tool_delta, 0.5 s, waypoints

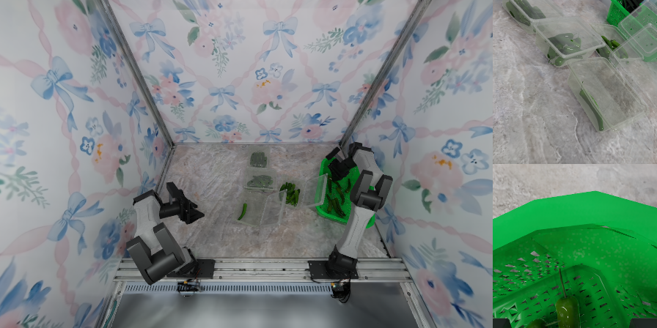R 503 857 569, -27 93 25, 73 3 69, 28. L -219 758 331, 80 41 44, 59 -39 -71, 74. Camera 886, 0 78 62, 100 1 0

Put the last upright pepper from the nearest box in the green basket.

R527494451499502499501 L500500500500500500501
